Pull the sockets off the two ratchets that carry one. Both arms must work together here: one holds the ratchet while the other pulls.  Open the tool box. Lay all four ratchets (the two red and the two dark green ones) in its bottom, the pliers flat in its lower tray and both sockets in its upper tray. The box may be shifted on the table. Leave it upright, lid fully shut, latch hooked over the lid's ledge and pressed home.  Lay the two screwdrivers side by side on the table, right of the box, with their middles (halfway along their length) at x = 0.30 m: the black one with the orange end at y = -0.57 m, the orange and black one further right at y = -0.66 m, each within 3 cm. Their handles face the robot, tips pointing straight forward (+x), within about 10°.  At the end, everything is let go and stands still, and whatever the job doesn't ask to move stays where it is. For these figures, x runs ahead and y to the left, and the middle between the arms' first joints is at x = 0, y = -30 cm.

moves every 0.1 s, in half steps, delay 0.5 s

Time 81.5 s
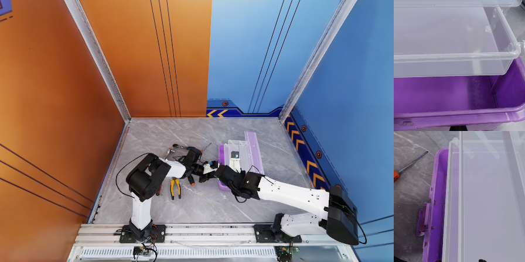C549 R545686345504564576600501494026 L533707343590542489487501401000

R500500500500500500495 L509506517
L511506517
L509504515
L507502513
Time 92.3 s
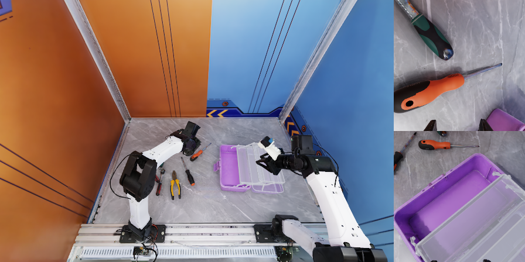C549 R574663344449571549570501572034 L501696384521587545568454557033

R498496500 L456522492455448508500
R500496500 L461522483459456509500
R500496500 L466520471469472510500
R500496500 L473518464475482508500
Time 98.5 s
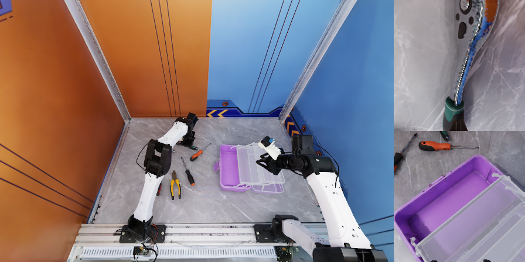C549 R574662344449571549570500572034 L492711400503598518525482595000

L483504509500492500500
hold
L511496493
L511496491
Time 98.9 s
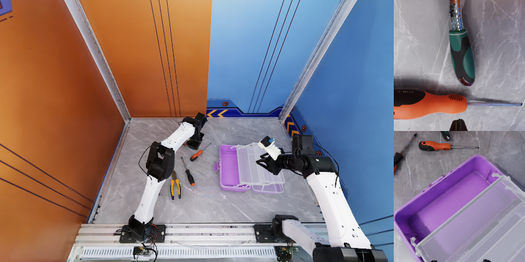C549 R574662344449571549570500572034 L505704391505598519551481584000

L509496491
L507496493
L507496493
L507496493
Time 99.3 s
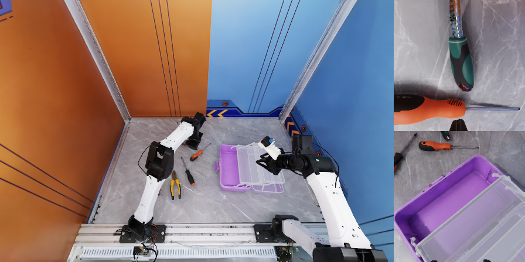C549 R574662344449571549570500572034 L502705393505598519548481586000

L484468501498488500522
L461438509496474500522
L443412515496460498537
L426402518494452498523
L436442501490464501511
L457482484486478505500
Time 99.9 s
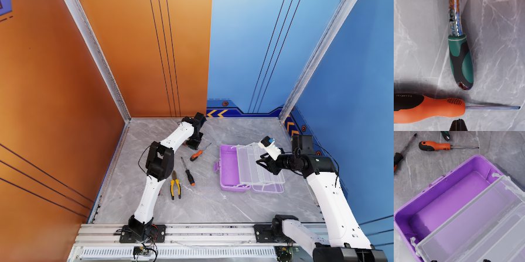C549 R574662344449571549570500572034 L502705393505598519548481586004

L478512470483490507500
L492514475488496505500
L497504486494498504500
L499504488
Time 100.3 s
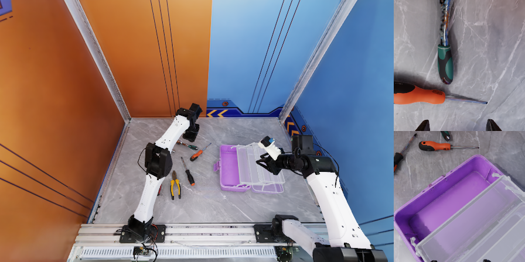C549 R574662344449571549570500572034 L497690399506597523532476592044

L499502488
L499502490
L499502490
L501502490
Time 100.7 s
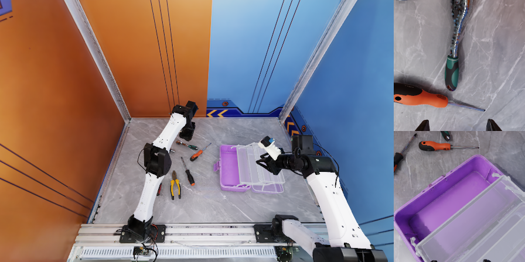C549 R574662344449571549570500572034 L492690398504598519526480595044

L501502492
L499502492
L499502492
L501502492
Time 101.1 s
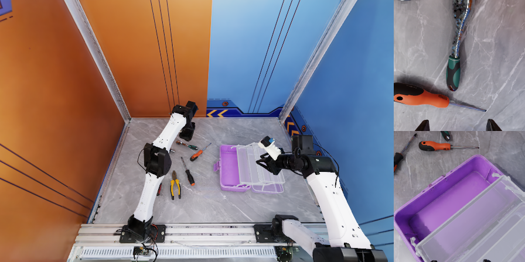C549 R574662344449571549570500572034 L492690397504598519526481595044

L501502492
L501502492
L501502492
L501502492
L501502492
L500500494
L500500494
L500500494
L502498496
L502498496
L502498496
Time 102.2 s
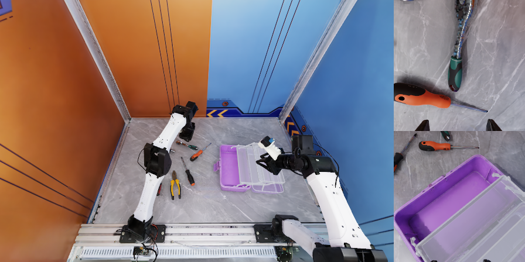C549 R574662344449571549570500572034 L492690397503598518526482595044

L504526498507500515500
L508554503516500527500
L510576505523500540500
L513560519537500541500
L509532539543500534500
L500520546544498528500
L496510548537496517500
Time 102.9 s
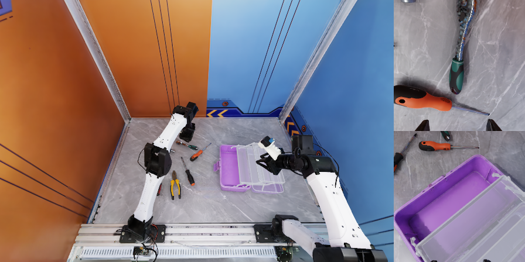C549 R574662344449571549570500572034 L492694396499599516526485595044

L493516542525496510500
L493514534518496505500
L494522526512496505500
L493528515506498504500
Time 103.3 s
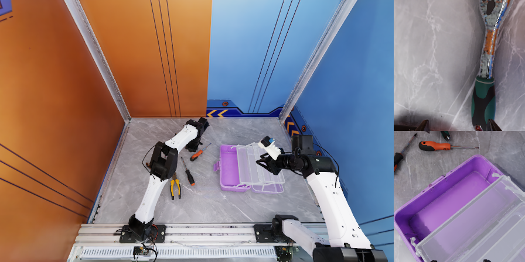C549 R574662344449571549570500572034 L495712393480595522534486593044

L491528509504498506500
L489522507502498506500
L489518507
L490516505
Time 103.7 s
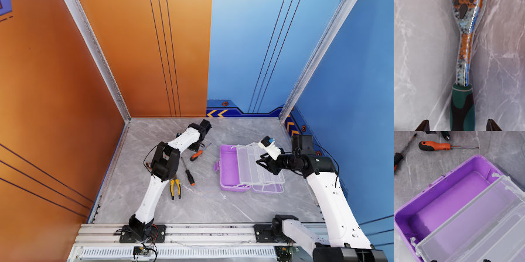C549 R574662344449571549570500572034 L496714398476591533534476591044

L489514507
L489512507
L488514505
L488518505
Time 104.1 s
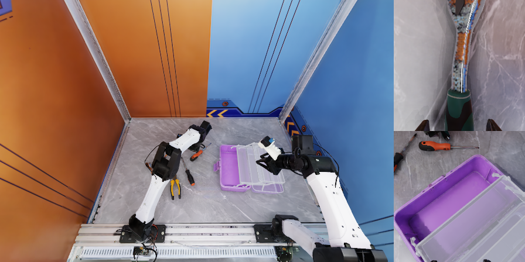C549 R574662344449571549570500572034 L497717400476591533534476591044

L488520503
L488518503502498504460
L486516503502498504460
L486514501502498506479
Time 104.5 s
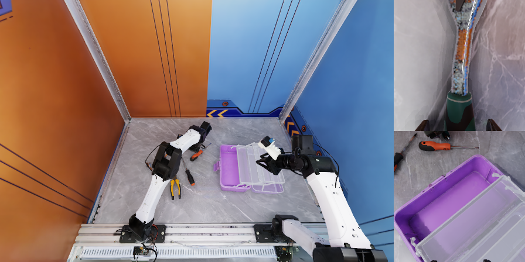C549 R574662344449571549570500572034 L497718400476591534534475591044

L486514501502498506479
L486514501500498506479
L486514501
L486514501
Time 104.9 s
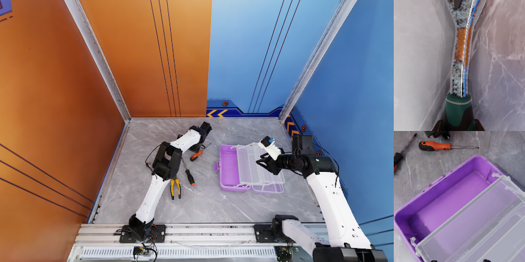C549 R574662344449571549570500572035 L497719400476591534534475591022

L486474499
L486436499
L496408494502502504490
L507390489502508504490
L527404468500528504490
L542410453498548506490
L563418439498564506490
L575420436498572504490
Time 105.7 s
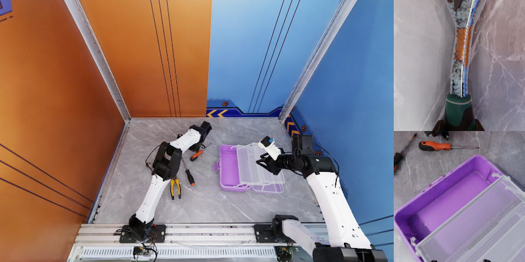C549 R574662344449571549570500572035 L497718400475591533534476591022

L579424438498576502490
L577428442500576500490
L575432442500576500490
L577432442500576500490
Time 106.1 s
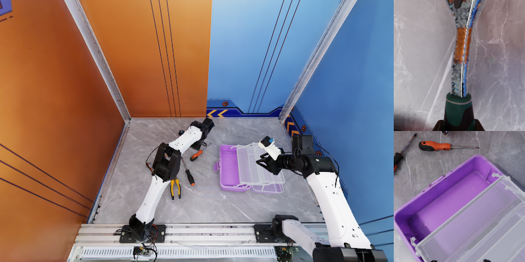C549 R574662344449571549570500572035 L501708396478592533544479587022

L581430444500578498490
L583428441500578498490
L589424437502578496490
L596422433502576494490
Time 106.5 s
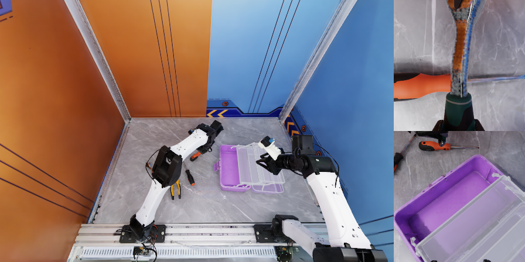C549 R574662344449571549570500572035 L513702385488593534572485567022

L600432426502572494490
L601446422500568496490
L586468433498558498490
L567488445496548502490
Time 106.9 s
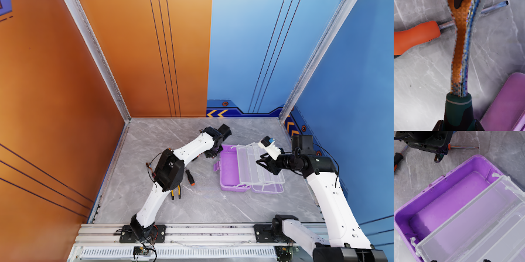C549 R574662344449571549570500572035 L524701376497595531590489542022

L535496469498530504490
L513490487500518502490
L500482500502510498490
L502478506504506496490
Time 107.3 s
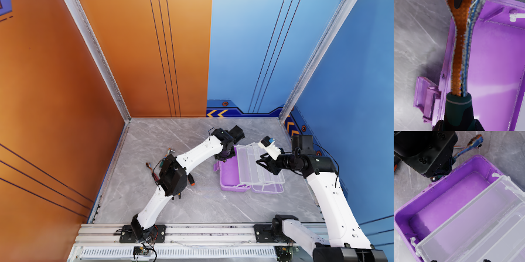C549 R574662344449571549570500572035 L540691365512595530599485508022

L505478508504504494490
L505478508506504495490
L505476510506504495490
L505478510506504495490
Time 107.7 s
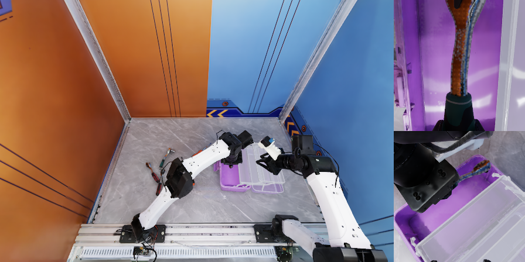C549 R574662344449571549570500572035 L548692357514596523599488490022

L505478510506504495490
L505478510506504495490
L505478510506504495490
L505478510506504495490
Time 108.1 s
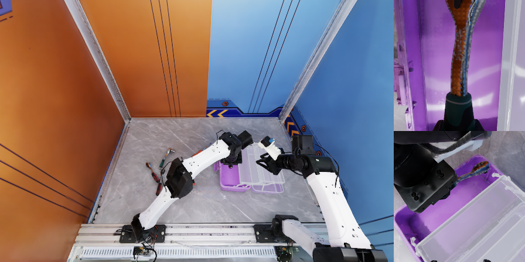C549 R574662344449571549570500572035 L548692356514596523599489489022

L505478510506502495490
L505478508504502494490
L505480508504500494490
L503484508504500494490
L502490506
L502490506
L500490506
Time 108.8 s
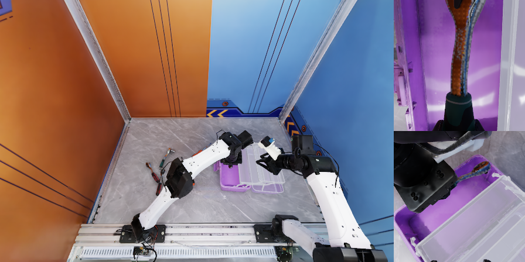C549 R574662344449571549570500572035 L548692356514596523599489487022

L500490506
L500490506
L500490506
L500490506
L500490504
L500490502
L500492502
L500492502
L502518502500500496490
